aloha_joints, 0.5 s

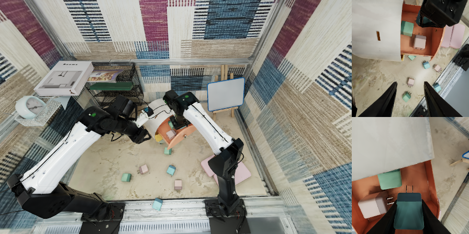R joints 35 115 127 -89 13 10, 364 -99 229, 29 -5 -95, 37 -91 17, 41. L joints -35 88 102 -75 11 11, 278 77 282, 26 -43 -87, -76 -65 9, 51. Camera -42 -62 800, 63 -1 -78, -3 -100 -1
[-0.606, 1.542, 1.785, -1.304, 0.187, 0.187, 0.57, 0.605, 2.005, 2.224, -1.554, 0.221, 0.176, 0.46]

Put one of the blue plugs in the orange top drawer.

[-0.606, 1.542, 1.785, -1.304, 0.187, 0.187, 0.56, 0.596, 1.994, 2.262, -1.526, 0.307, 0.215, 0.32]
